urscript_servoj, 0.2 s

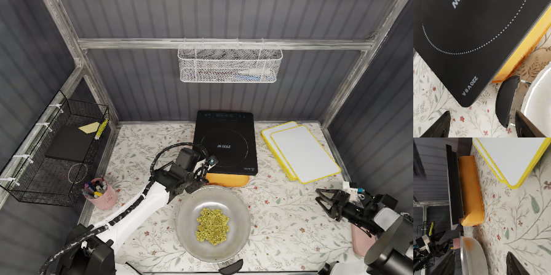R joints -46 88 40 -35 -69 3, 279 -360 112, 69 63 -35, -21 -29 -94, 49. L joints -32 87 64 -29 -7 32, 355 113 158, 58 -21 -78, -75 -52 -41, 64. Camera -43 62 878, 62 0 -78, 0 -100 -1
servoj([-0.8012, 1.5303, 0.6948, -0.6065, -1.2127, 0.0547]) # right
rq_move(118) # right
servoj([-0.5501, 1.5142, 1.1221, -0.5111, -0.1211, 0.5670]) # left
rq_move(76) # left

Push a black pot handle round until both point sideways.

servoj([-0.7463, 1.4644, 0.6480, -0.9067, -1.2098, -0.2054]) # right
rq_move(116) # right
servoj([-0.6129, 1.5830, 1.2382, -0.6550, -0.1492, 0.6600]) # left
rq_move(78) # left
